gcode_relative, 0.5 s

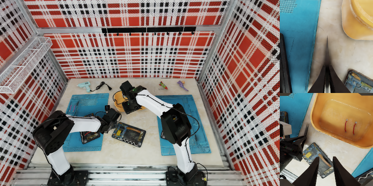R 359 -4 123, 22 23 -95, 49 -87 -10, 33. L 332 131 14, 56 9 -82, 14 -99 -1, 7. Camera -135 -86 873, 65 2 -76, 1 -100 -2

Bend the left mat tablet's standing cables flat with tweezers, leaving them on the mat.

T1 G91 G1 X-74.6 Y9.4 Z-19.0 A2.5 B5.4 C-1.6 S44.0
T2 G91 G1 X-7.1 Y19.1 Z43.9 A-3.1 B-2.9 C1.6 S0.0
